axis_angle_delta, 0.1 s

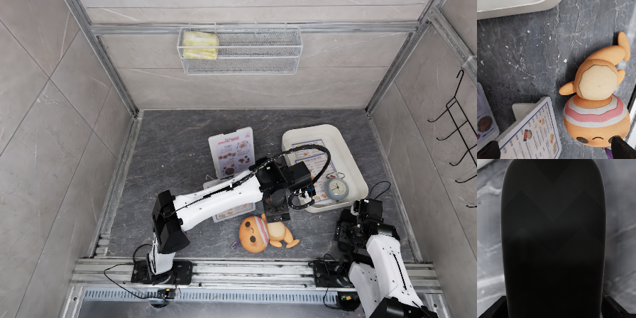R 130 -342 24, 21 -6 -98, -27 -96 0, 75. L 189 -65 198, 19 -13 -97, -97 -15 -17, 91. Camera -104 28 932, 52 3 -85, 2 -100 -2

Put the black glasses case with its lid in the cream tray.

right position: 0.4 0.0 0.0; rotation: -0.01 -0.84 0.55 0.9; gripper: 3.4
left position: 2.6 2.0 3.6; rotation: -0.89 -0.36 0.29 7.0; gripper: 9.2
